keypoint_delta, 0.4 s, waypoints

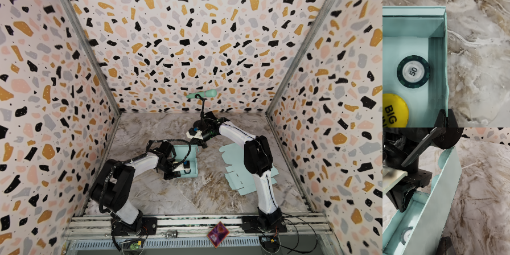R 4 729 489, -82 49 -28, -34 -2 94, 0. L -53 831 363, 52 85 -2, 4 -4 -100, 2. Camera 868, 2 76 65, 100 -2 0

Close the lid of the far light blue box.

R504494498500500497500500497 L500500500500500505500500496
